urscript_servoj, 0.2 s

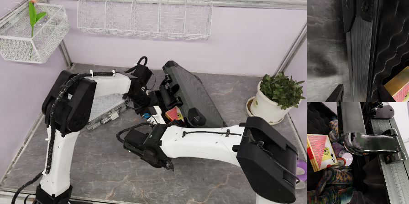R joints 68 110 75 -56 74 31, 281 -53 161, 88 -39 -28, 3 -55 84, 0. L joints -25 123 89 -33 21 -49, 417 46 42, 16 -47 -87, 29 -82 50, 45. Camera -119 0 721, 66 7 -75, 10 -99 0
servoj([1.1828, 1.9201, 1.3026, -0.9773, 1.2873, 0.5367]) # right
rq_move(255) # right
servoj([-0.4342, 2.1486, 1.5477, -0.5834, 0.3648, -0.8469]) # left
rq_move(131) # left

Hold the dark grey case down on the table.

servoj([-0.4338, 2.1459, 1.5441, -0.5762, 0.3703, -0.8477]) # left
rq_move(254) # left
